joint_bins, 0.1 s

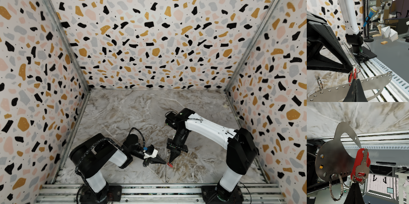R joints 43 102 81 -86 -43 52, 119 -39 157, -62 35 -71, -33 -93 -17, 2. L joints -42 98 19 73 72 10, 112 -5 140, -39 -92 -3, -92 39 -8, 2. Camera -121 57 875, 64 -1 -76, 0 -100 2

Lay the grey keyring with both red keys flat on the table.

128 128 128 128 128 128 0 124 124 121 133 114 126 0
